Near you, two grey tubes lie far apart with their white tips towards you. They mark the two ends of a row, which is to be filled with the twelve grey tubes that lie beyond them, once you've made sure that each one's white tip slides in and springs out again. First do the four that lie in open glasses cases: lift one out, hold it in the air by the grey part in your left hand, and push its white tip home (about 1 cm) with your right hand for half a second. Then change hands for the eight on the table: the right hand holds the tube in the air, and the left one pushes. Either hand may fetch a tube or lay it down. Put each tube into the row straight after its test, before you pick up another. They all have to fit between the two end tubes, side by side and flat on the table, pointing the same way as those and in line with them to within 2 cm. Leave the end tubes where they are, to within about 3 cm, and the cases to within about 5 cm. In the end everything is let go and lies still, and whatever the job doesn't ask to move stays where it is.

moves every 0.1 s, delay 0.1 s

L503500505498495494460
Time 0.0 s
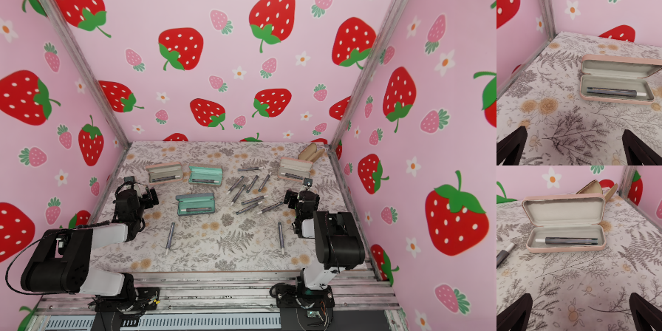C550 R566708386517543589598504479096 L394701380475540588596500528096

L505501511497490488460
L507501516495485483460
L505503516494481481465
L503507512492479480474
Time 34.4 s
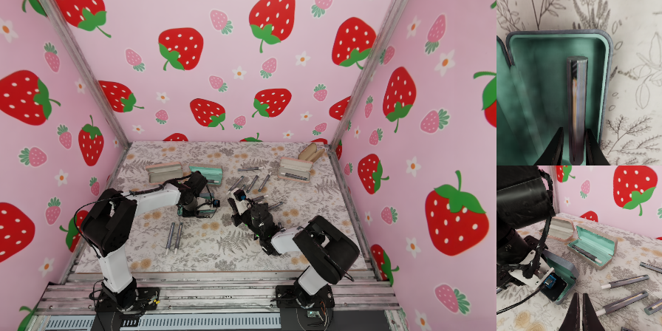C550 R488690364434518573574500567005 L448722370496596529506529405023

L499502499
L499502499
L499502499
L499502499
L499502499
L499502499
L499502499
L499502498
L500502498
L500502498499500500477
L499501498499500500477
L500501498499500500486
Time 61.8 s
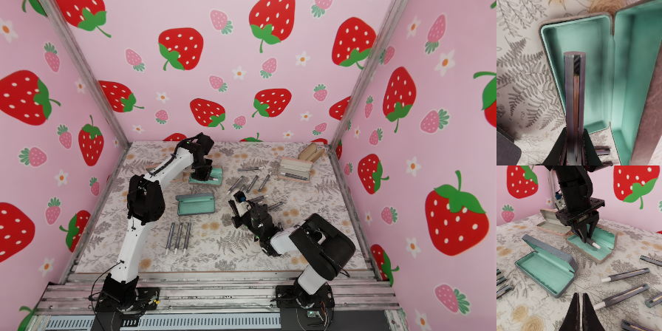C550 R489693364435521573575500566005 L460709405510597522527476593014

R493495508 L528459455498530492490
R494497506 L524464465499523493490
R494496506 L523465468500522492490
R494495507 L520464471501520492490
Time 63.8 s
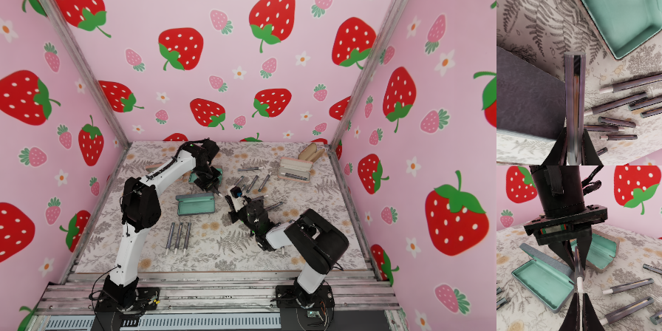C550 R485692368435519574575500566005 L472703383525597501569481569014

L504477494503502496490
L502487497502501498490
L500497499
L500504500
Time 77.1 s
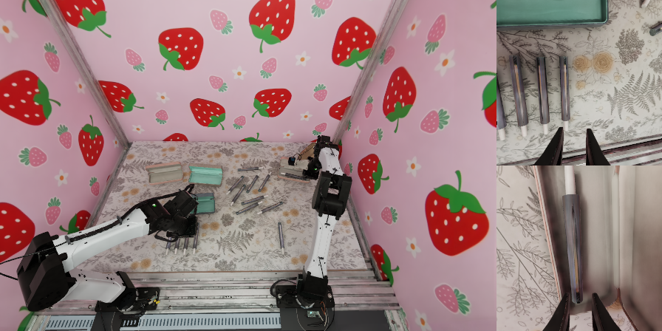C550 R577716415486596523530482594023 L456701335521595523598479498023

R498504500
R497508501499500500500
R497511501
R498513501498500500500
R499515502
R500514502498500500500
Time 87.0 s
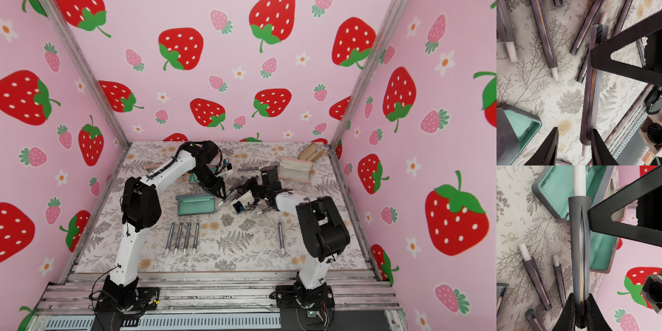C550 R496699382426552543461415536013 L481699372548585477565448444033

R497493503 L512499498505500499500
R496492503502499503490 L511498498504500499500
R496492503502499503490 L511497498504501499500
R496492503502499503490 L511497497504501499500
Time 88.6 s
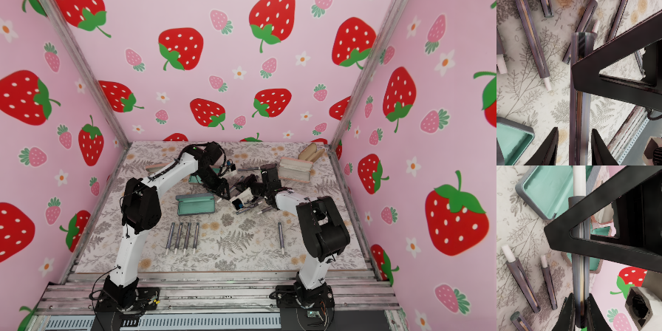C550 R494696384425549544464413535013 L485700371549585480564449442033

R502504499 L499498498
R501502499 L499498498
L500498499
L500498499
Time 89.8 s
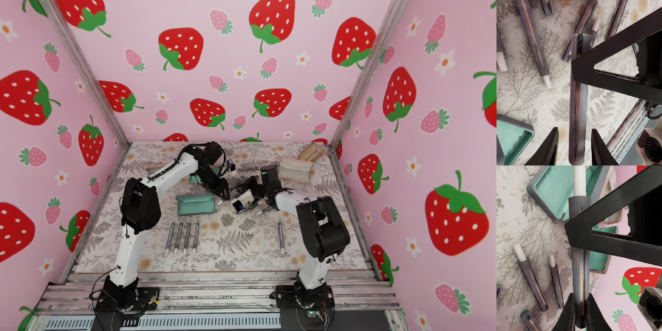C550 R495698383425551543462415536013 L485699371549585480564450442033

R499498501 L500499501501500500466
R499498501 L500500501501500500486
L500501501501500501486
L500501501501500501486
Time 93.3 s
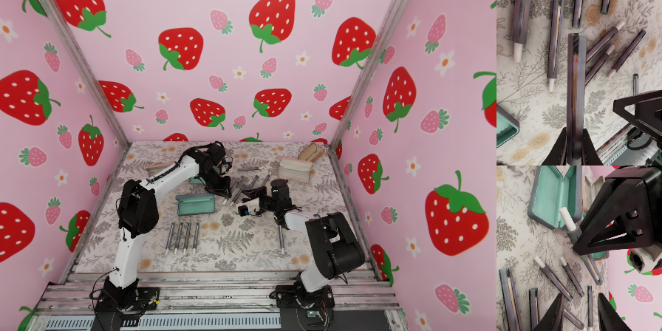C550 R502696372424539552494416554034 L488699373547588493584453473015

R504489499494519518500 L501501512499471509490
R504489499494519519500 L501500513499471509490
R504488499495519519500 L502499514500471509490
R505489499495519519500 L502499515500471508490
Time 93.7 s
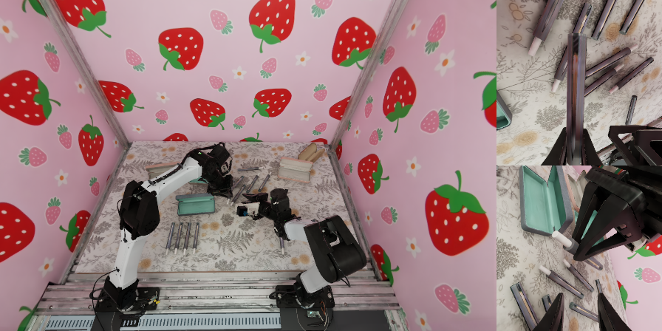C550 R502697369427533560515423561034 L489700374541591500591459497015

R506488499495520519500 L500503514499471509490
R507487500495520519500 L499509512498471510490
R507487500495520519500 L498513512497471511490
R507488500494521520500 L497519510495471512490
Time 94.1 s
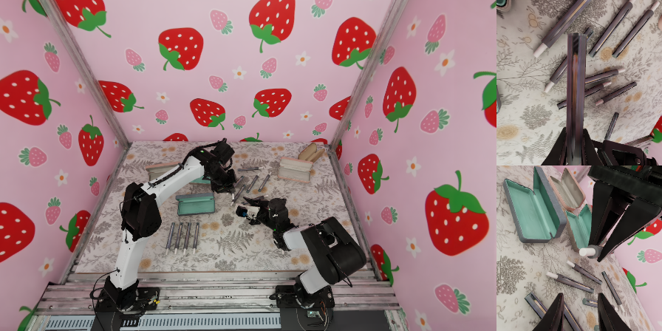C550 R502697366432528567536432564034 L492695378538592511590461520015

R507489499494521520500 L496523509494471513490
R505490505496518516500 L493522507494475513490
R505491511498515512500 L491521505495480512490
R503493515500512509500 L490519503496484511490
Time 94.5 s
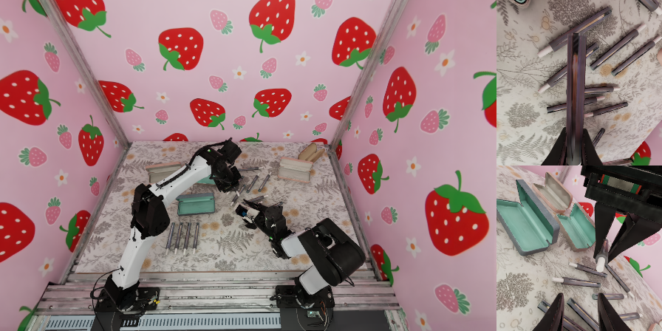C550 R501696364438522575556445562034 L495695381530594516583466544015

R501497515500510506500 L489519502497486511490
R498496514500508506500 L491519502497488510490
R496492515502507506500 L492520502497489510490
R497491513502506505500 L492520502498492509490
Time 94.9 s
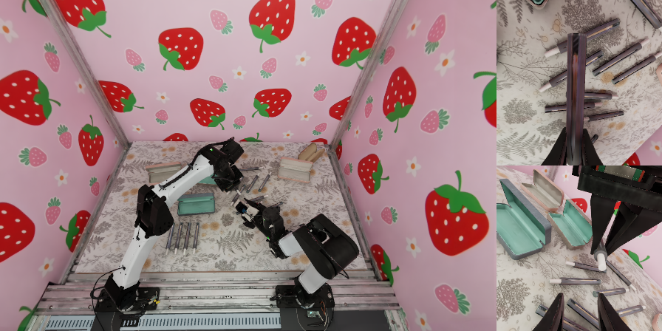C550 R501698366441523578561450561034 L494695381527595517579469553014

R499492510503505503500 L492520501498494509490
R501491508503504502500 L491520500498496509490
R501492507503504501500 L492519501499498509490
R500493507503504501500 L493519501499498508490
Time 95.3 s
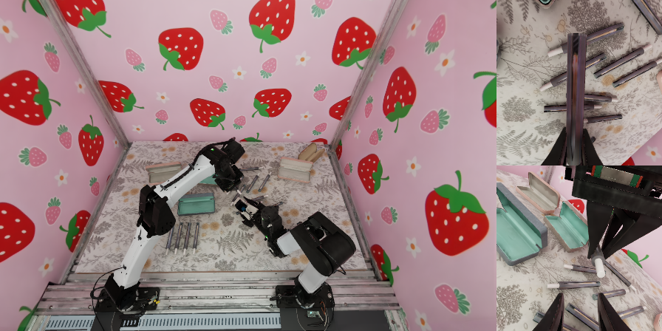C550 R500698367442522579563451560034 L494695381525595517577470557014

R500493507503504501500 L493519502499499508490
R500494506502503501500 L494517501499499507490
R501497504 L495511501500499505490
L497503500
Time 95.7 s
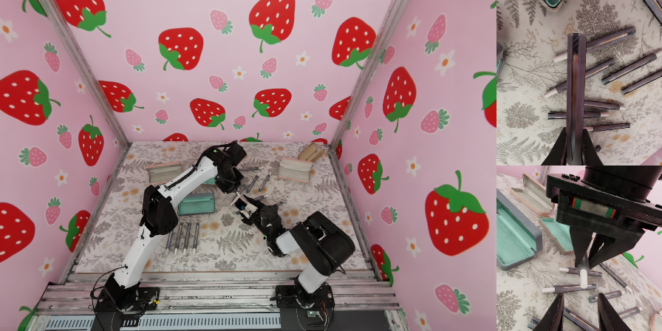C550 R500696368444520581565451557034 L493700382519597516578475558014

L498498500
L499498500
L499498499
L500497499
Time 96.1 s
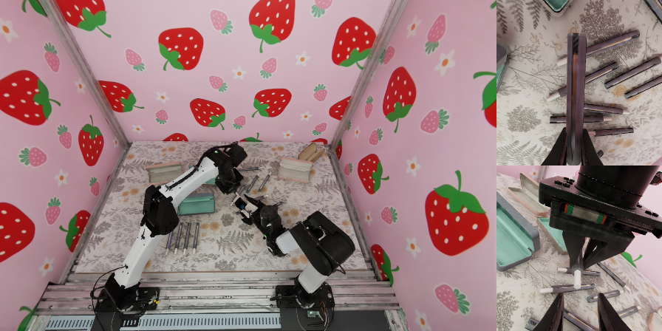C550 R501696369445520581566450556034 L492701382517597516578477558014

L500497500
L501495501
L501495501
L501495501
L501495501
R498501500500499500473 L501495501
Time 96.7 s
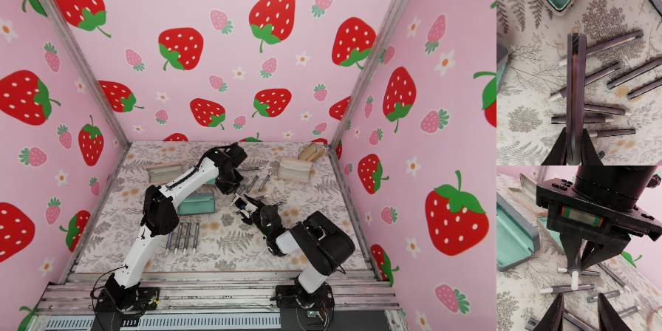C550 R501696369445519581566450556034 L492702382517597516578477558014

R497502501500499500473 L501495501
R496503501500499500487 L501495501
R496502501 L501496500
R495501503 L501496501
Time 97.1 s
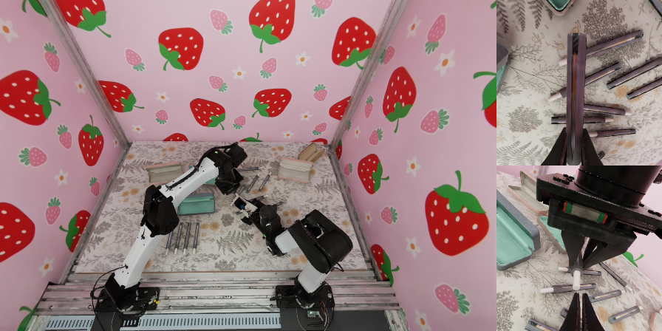C550 R500697369445520581566451557004 L492702382517597516578477558014

R495500505500500500500 L501496500
R494500507 L500498500
R494500507
R493504509
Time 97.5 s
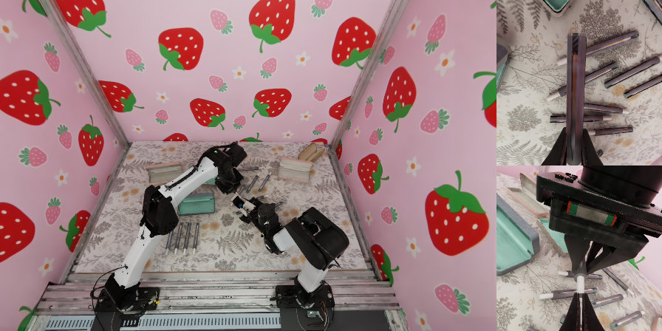C550 R498697371445519581566450557004 L492700382517597517578476558014

R493505511
R492506512 L502501498
R493506510 L504501495
R494506508 L505501493498502499490
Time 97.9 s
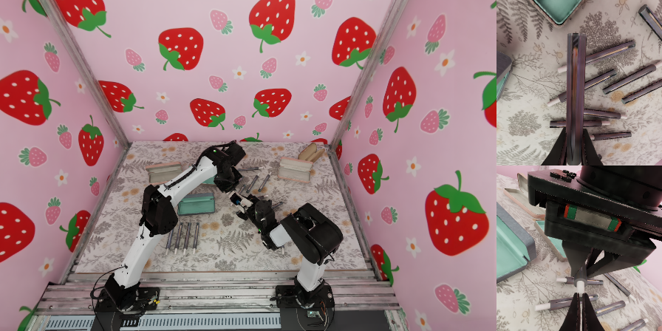C550 R496697375445519581566450557004 L491700384516597519577476559014

R495506508 L506501492497502499490
R495506508 L506501492497502498490
R495506508 L507501491497502498490
R495507508 L508501489496503498490
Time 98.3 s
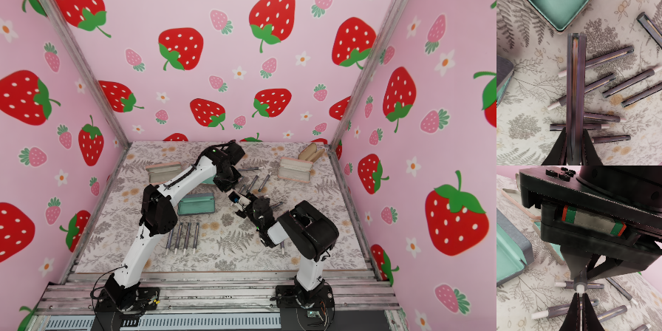C550 R494697377444518581566450557004 L490700385515597521577476559014

R497507506 L509501488496503498490
R498506504 L510501487496503498490
R499506503 L511501485495504498490
R499506503 L512501485495504498490
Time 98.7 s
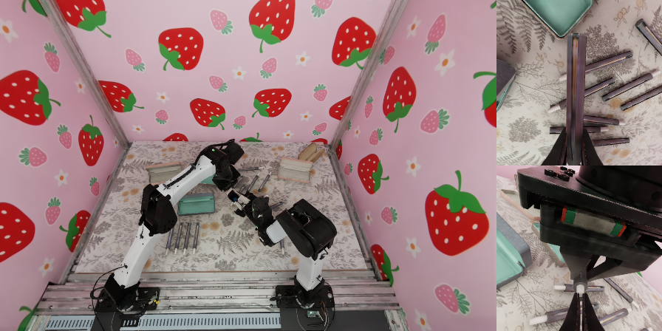C550 R493697378444518581566450556004 L489700386514597522576475560014

R499507503 L511501485495504498490
R499506503 L511501485495504498490
R499507503 L512502485495504498490
R499507503 L512502485495504498490
R499507503 L512502485495504498490
R499507503 L512502485495504498490
R499507502 L512502485495504498490
R499507503 L512502485495504498490
R499507503 L512502485495504498490
R508504490498500498524 L512502485495504498490
R516501478498500498524 L512502485495504498490
R525498468498501498514 L511503484495504498490
R529496470496505501500 L506504488496502499490
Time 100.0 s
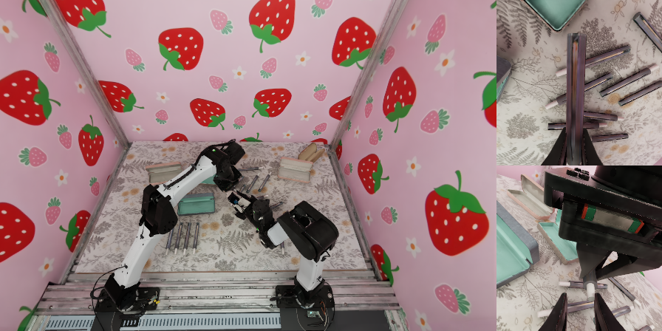C550 R495698374443519580565451558028 L491699384517597520577475559014

R527496476494510504500 L498504497
R523497487490515508500 L491504506
R522500494488520510500 L486503510502497504490
R522508498484522510500 L486501516504496504490
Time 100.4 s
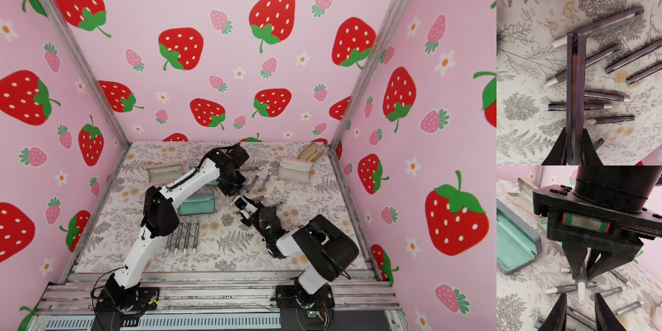C550 R501694367448519583572457555028 L496700378521597511579476557014

R524515499482523509500 L489500516505497503490
R525514501481524509500 L490500515505497503490
R523509502482525510500 L492500514505497502490
R522507503483525511500 L496500510504498502490
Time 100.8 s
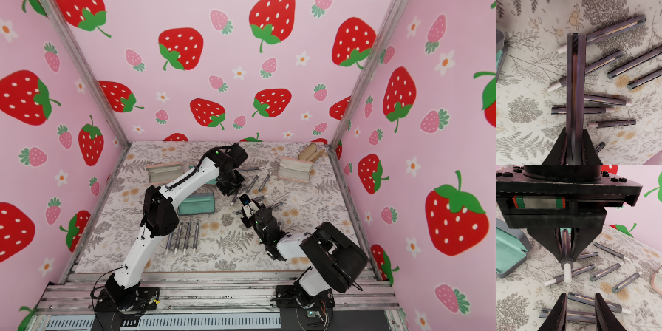C550 R505696367462528588585473545028 L494700379519597513578477558014

R523508502483525510500 L500500505
R524511501482524510500 L502500502
R524511500482524509500 L504500501
R524510499483524510500 L504500500
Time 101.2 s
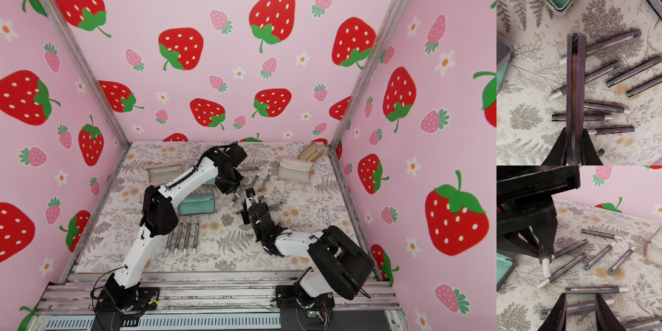C550 R508696368478538590596491528028 L492700381517597516578477558014

R523510498483524509500 L503500500
R524510496483524509500 L501503500
R524510496483524509500 L501503499
R525511496482524509500 L501503499
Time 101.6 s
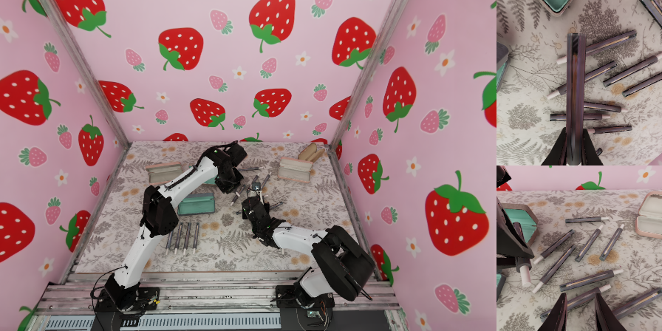C550 R512696370492551586600508505028 L492699382518597517578476558014

R526513496482524508500 L501503499
R526515495482522507500 L493497488500504501490
R526517494483520505500 L486492475500508503490
R524516493484518504500 L481485466500511505490
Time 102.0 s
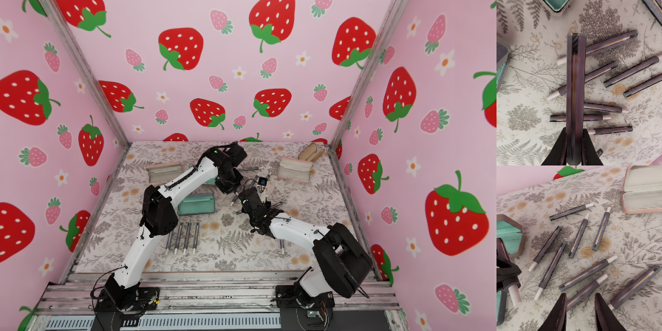C550 R515697371500561580597518486028 L491702380516598515579478558014

R521514493485516504500 L483468465504513503490
R519512493485516505500 L485460466507514501490
R518511493486515505500 L482466464506514502490
R518511493485515505500 L479477463505514504490
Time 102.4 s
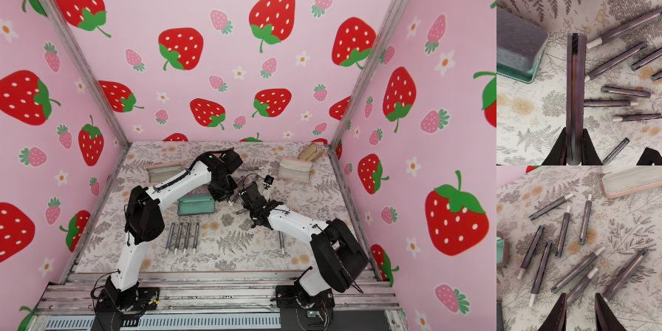C550 R518698372507569572592523469028 L485697369513598513585483549014

R518512492485515505500 L478487462505515505490
R518512492485514504500 L478493462504514505490
R517511491485514504500 L479499464504515505490
R517511490485514505500 L481504467505514504490
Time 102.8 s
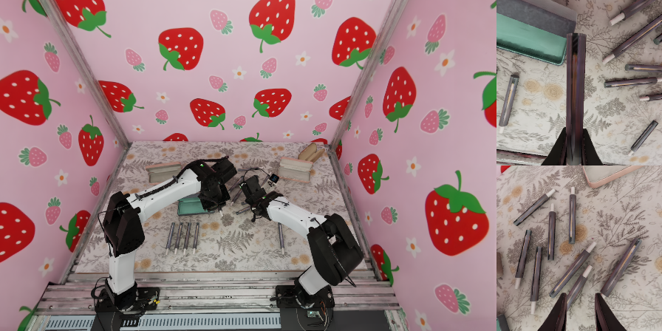C550 R521699373511578562583527452028 L477695355508599513593488536014

R517511490485514505500 L481509469505514504490
R518511490485514505500 L482514470505514504490
R517511490484515505500 L484517472505514503490
R516511489484514505500 L485518474505514503490
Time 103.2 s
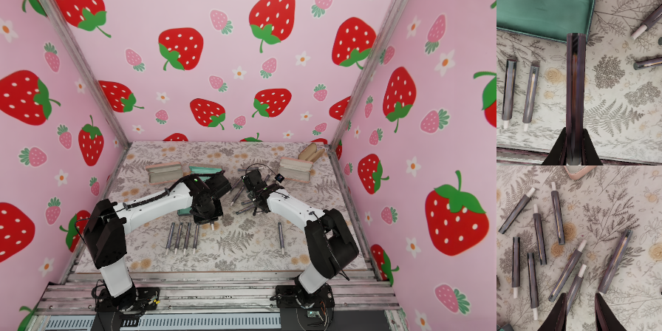C550 R523701374512584554575528440028 L472701345505599513597492525014

R515511488484514505500 L486521476505514503490
R515512487484514505500 L487522478506514503490
R514511487485513504500 L488522480506513503490
R512510487487510502500 L492514487505510501490
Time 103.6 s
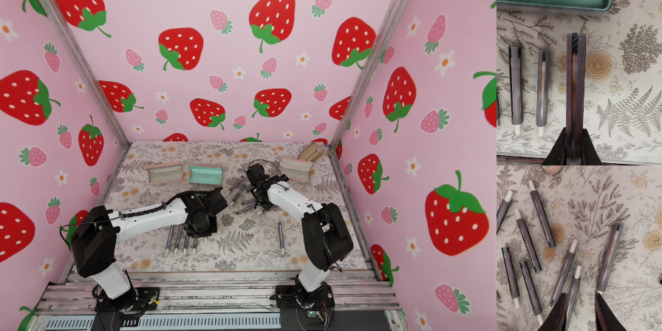C550 R525702374511590543563527427028 L466710335501599513599498512014

R511509486488508502500 L497512495505507500490
R510509486489507501500 L499511500504505499490
R510508487489507501500 L498513500504504500490
R509508488490506500500 L497514498503504500490
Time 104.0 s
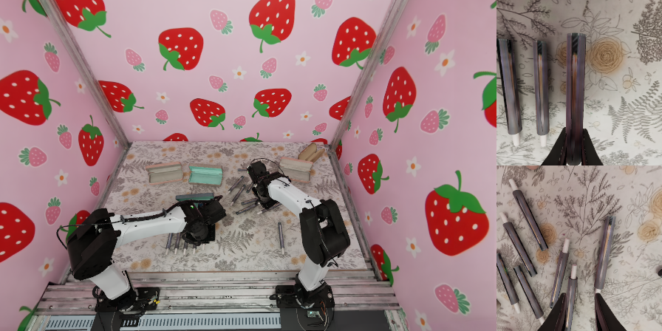C550 R526704374510593536555525420028 L465715333501599516600498505014

R509507488491505500500 L497513498502504501490
R509506488491504500500 L497512498501504501490
R510506488491504499500 L497511498501503501490
R509505489492504499500 L495513497501503502490
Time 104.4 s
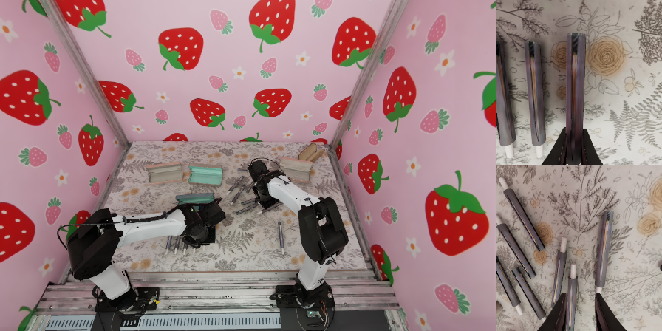C550 R526705374508594533551525418028 L465718333503598517600497504014

R509506489492504499500 L494515496500503503490
R510505489492503499500 L494514496500503503490
R510505489493502498500 L495510496500503503490
R510504489493501497500 L495507496500502503490
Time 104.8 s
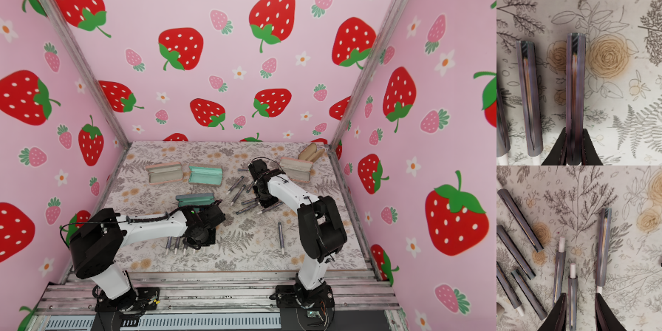C550 R526705374507595531548524416028 L465721333503598518600497503014

R509504488494501497500 L495505496500502502490
R509504489494501497500 L494505496500502502490
R509504490495501497500 L494505496500502503490
R507503493496500498500 L494505496500502503490
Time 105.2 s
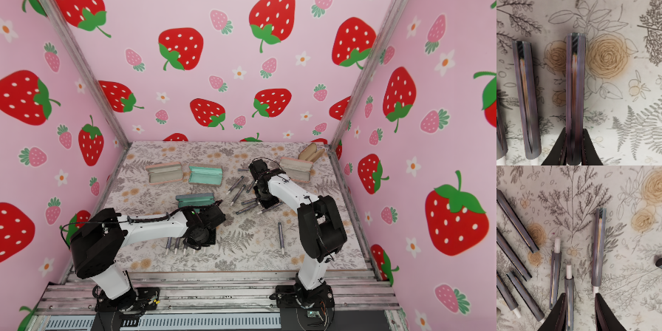C550 R527706373508596528547521414028 L465721333503598518600497502014

R504502495497500498500 L495503496
R502501497 L496502497
L497501499
hold
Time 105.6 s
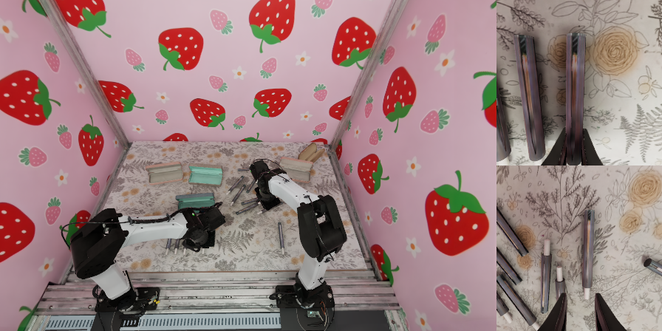C550 R528706371510596524547517413028 L464722332501598518600499500014

R499498502
R499499502
R499499502
hold
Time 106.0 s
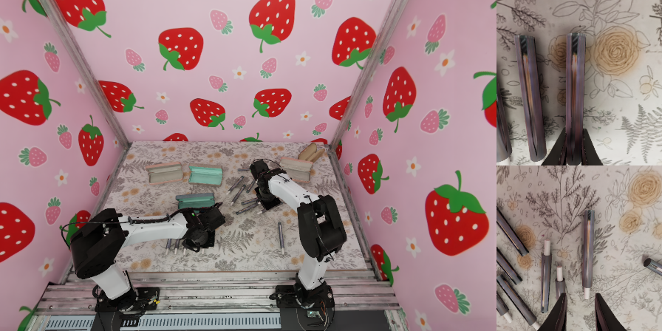C550 R528706371510596525547517413028 L464722332501598518600499500014

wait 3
L500499500500499500515
L500499500500499500514
L500499500500499500512
hold
hold
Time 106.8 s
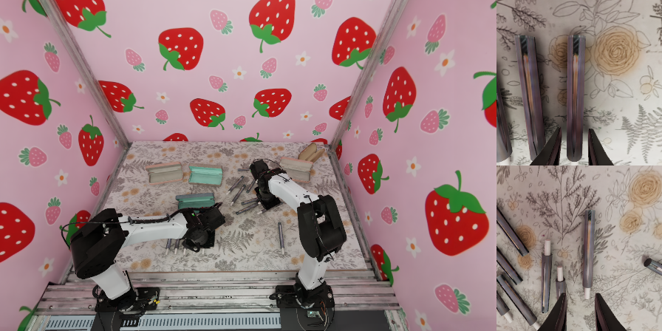C550 R528706371510596525547517413028 L464722332500598518600500500027

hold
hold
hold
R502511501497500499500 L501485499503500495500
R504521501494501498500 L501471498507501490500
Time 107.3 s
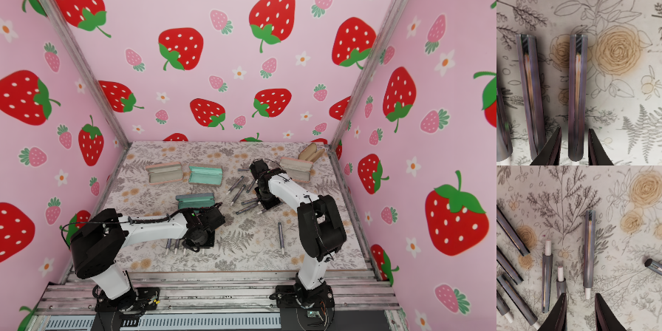C550 R528706372510596525547517413028 L464722332500598518600500500027

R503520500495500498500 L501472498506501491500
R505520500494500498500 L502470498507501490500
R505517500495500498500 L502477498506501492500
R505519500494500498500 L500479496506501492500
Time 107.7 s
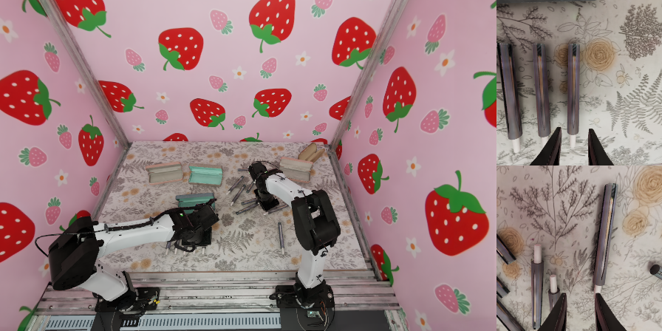C550 R528713372513597519547511412028 L464713332510596525599489500027

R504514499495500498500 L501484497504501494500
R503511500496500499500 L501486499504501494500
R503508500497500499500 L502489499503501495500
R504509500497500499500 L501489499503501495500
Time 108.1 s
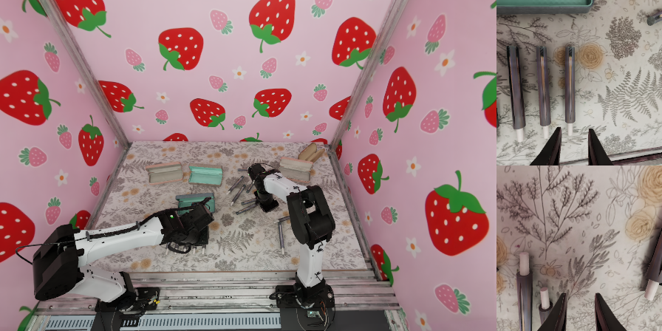C550 R529718372515598515547506412028 L464707331517594530598483498027

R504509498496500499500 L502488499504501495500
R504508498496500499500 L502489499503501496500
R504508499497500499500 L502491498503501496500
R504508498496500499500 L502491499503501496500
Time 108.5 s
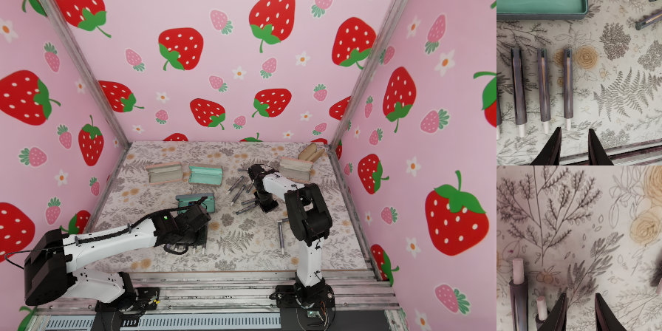C550 R529720373516598513546504411028 L464704331520593532598480498027

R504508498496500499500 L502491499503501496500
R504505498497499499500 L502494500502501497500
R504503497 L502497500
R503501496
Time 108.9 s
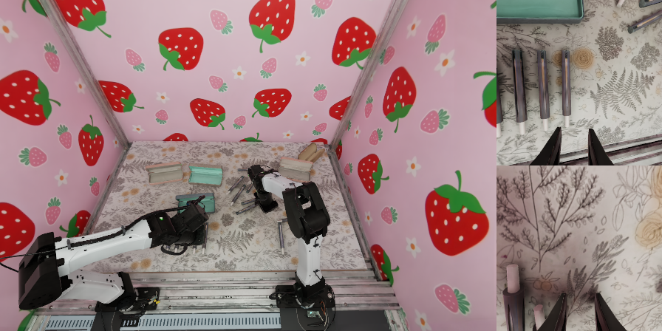C550 R530722373517598511546502411028 L464701331523591533597477497027

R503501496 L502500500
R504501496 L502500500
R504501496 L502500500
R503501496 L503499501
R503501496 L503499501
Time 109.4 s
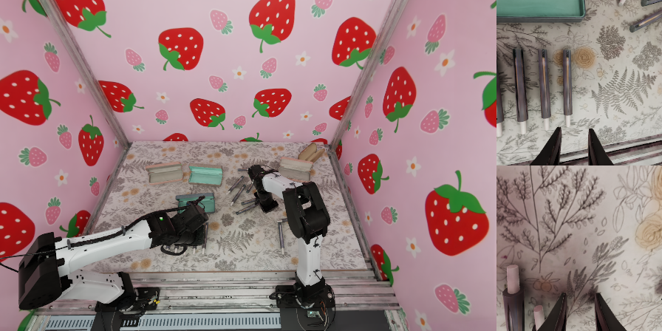C550 R530722373517598511547502412028 L463702330522592533597478497027

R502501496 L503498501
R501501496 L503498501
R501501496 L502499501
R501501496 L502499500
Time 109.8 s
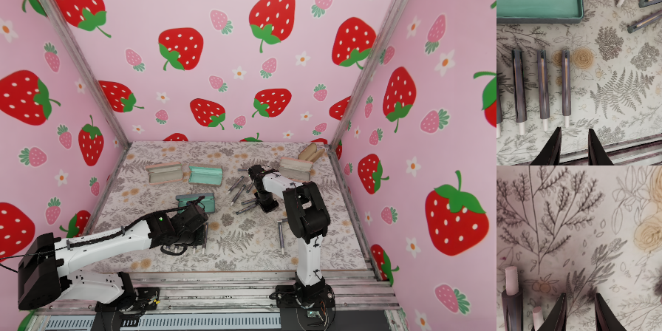C550 R530722373517598510547501412028 L464701331523591534597476497027

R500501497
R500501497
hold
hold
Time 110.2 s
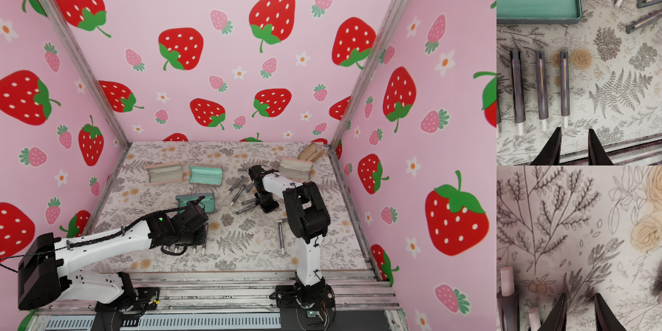C550 R531722372517598510547500412028 L464701331524591534597476497027

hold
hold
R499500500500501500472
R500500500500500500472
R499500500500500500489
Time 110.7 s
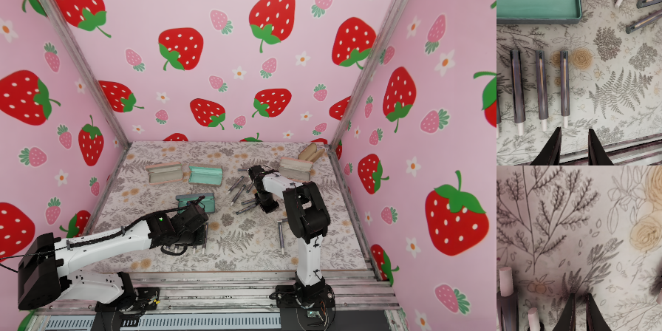C550 R531722372517598509547500412006 L464701331524591534597476497027

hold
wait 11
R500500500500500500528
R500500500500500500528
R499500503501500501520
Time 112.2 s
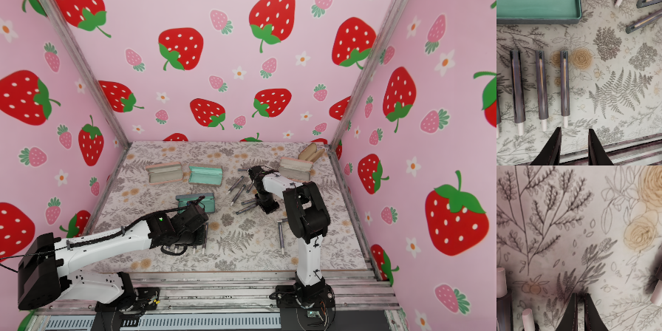C550 R532722369520598505547495412027 L464701331524591534597476496027

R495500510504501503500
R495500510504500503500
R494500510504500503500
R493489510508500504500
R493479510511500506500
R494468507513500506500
